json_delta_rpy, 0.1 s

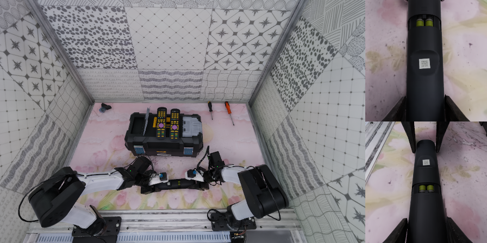R 179 -118 24, -3 79 -61, 100 4 0, 49. L 171 44 15, 2 -59 -80, -100 -4 0, 47. Camera -86 -51 896, 60 -4 -80, -3 -100 2

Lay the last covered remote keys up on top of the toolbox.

{"right": {"position": {"x": -0.3, "y": 3.8, "z": 0.4}, "grip": 0.32}, "left": {"grip": 0.32}}
